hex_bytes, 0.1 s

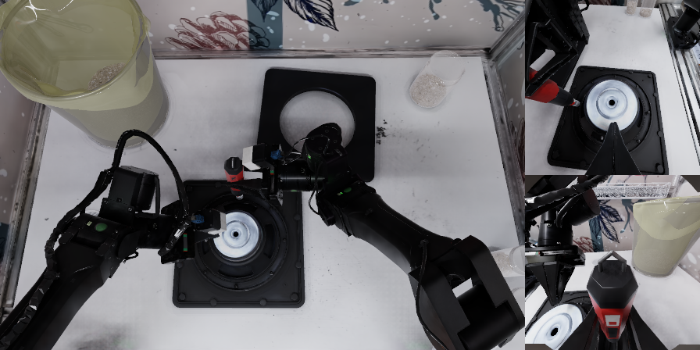R -61 681 220, -98 18 5, 6 2 100, 32. L -105 715 114, 73 68 5, 9 -3 -100, 0. Camera 848, -1 95 31, 100 1 0

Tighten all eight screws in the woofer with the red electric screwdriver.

7C580780D7FF7E681AFFF800800800800800800FFF
